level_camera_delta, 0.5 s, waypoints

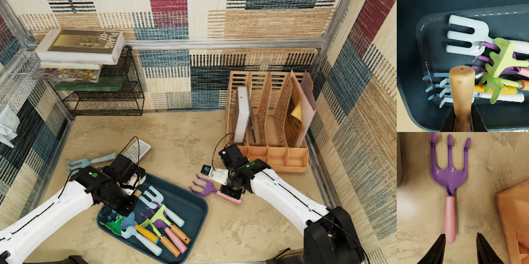R 103 795 401, -13 93 34, 38 -27 89, 39. L -237 772 313, 8 99 14, 87 0 -50, 16. Camera 899, -1 78 63, 100 1 0

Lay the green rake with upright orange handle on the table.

R500500500500500500501 L495489491498501501484
